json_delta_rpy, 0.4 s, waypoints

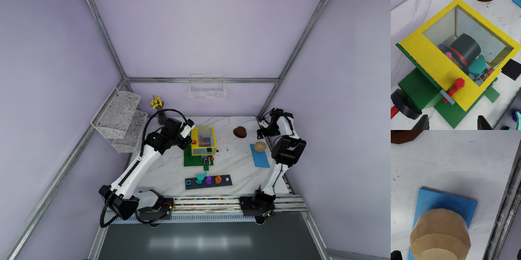R 413 -451 130, 11 -3 -99, 19 -98 5, 94. L 283 110 298, 51 -48 -72, -69 -73 0, 41. Camera -126 80 892, 62 -2 -78, -2 -100 1

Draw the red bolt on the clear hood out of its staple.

{"right": {"position": {"x": -14.1, "y": 0.4, "z": -0.8}, "rotation": {"roll": 0.7, "pitch": 4.0, "yaw": 0.7}}, "left": {"position": {"x": -0.8, "y": -0.5, "z": 0.3}, "rotation": {"roll": 0.2, "pitch": -0.2, "yaw": 0.1}}}
